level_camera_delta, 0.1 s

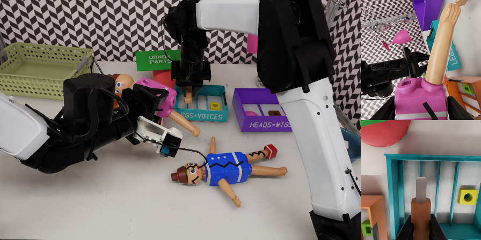R 39 413 606, 0 98 22, 100 0 0, 19. L -35 343 448, 60 22 77, -27 96 -6, 60. Camera 480, 2 65 76, 100 -3 0

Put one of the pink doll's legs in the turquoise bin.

R486506508505505499481 L500500500500500500459
